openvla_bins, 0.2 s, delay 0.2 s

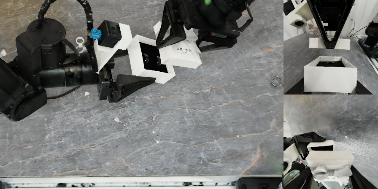R 66 -87 654, -49 45 75, 85 8 52, 72. L 4 -56 691, 96 -10 25, 20 88 -42, 68. Camera 692, -2 -42 -91

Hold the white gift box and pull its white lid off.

140 131 136 132 143 121 185 128 128 128 128 128 128 173
